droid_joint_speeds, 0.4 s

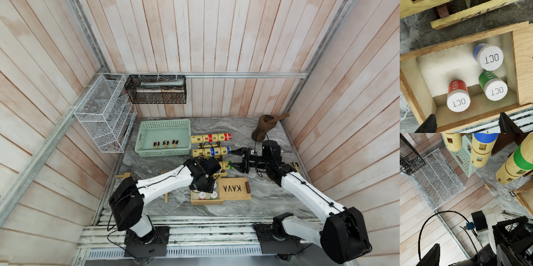R joints 17 67 41 -2 -49 100, 276 -91 231, 34 89 -30, -59 -5 -81, 57. L joints -56 92 69 -56 0 -43, 183 37 113, 12 -16 -98, -24 -96 13, 62. Camera -118 62 904, 63 -1 -77, -2 -100 0

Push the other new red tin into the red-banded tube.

[0.00, 0.00, 0.00, 0.00, 0.00, 0.00, 0.38, -0.03, 0.01, -0.08, 0.05, 0.04, -0.17, 0.33]
